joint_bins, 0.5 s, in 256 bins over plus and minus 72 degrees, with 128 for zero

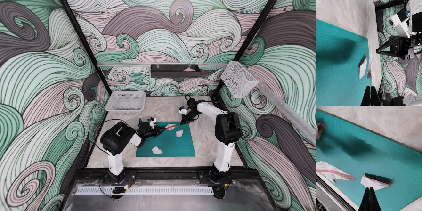R joints 13 119 90 -62 -29 -6, 358 -138 73, -12 46 -88, 29 -83 -48, 0. L joints -30 110 30 62 36 -66, 303 11 80, 36 -90 -26, -12 -32 94, 1. Camera -58 59 800, 65 0 -76, 0 -100 0

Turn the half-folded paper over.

129 134 138 123 130 125 0 128 128 128 128 127 147 0
